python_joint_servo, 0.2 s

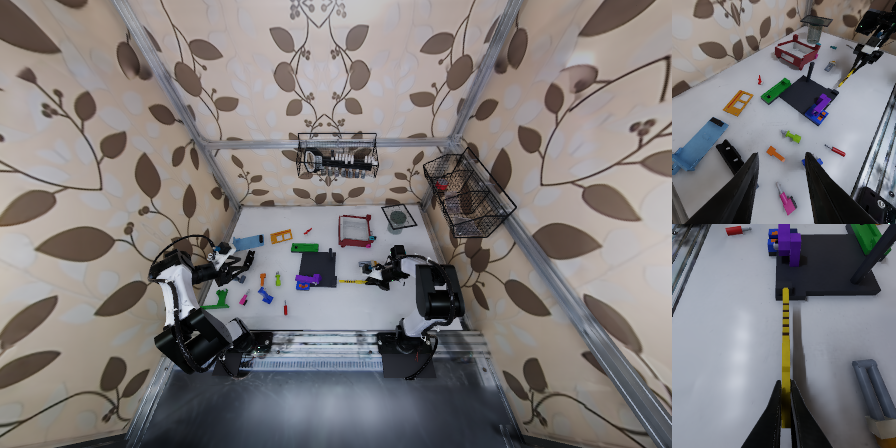R joints 0 92 40 -36 -45 -86, 233 -185 38, 3 72 -70, 100 -5 -1, 8. L joints 40 67 59 -81 56 87, 223 314 224, 55 -61 -56, -74 -67 0, 46. Camera -140 -64 896, 64 2 -77, 1 -100 -2
right.servo_j([-0.006, 1.598, 0.690, -0.624, -0.788, -1.507])
right.gripper.move(0.008)
left.servo_j([0.696, 1.163, 1.038, -1.413, 0.977, 1.524])
left.gripper.move(0.046)

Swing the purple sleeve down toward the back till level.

right.gripper.move(0.000)
left.servo_j([0.501, 1.182, 0.925, -1.255, 0.953, 1.497])
left.gripper.move(0.045)
